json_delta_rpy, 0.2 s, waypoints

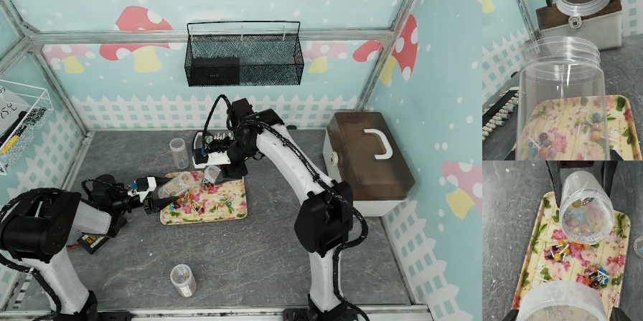R 345 -22 228, -2 60 -80, 94 29 20, 56. L 348 118 140, 32 -95 -5, -92 -30 -27, 55. Camera -123 -80 864, 63 -2 -78, -2 -100 1

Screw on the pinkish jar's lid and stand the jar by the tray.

{"right": {"position": {"x": 2.5, "y": 35.8, "z": 9.2}, "rotation": {"roll": 5.3, "pitch": 0.2, "yaw": -1.0}, "grip": 0.48}, "left": {"grip": 0.16}}
